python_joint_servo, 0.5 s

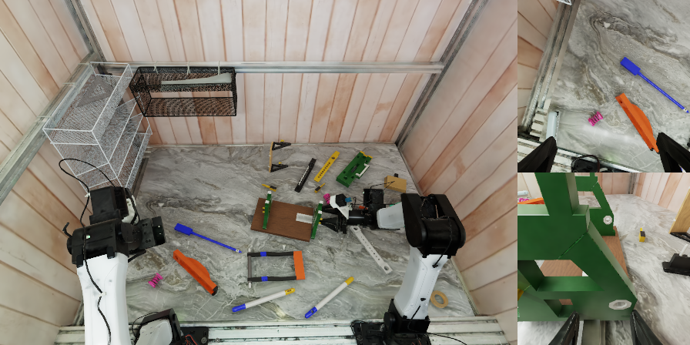R joints -2 117 49 15 -69 -53, 372 -164 32, 25 93 -28, 97 -25 1, 47. L joints 16 56 69 -76 0 0, 201 366 231, 44 13 -89, 29 -96 0, 94. Camera -123 71 887, 63 -2 -78, -2 -100 0
right.servo_j([-0.041, 2.041, 0.849, 0.253, -1.207, -0.929])
right.gripper.move(0.047)
left.servo_j([0.280, 0.973, 1.211, -1.326, -0.001, -0.006])
left.gripper.move(0.094)

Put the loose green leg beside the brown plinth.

right.servo_j([-0.033, 2.040, 0.849, 0.250, -1.207, -0.927])
right.gripper.move(0.016)
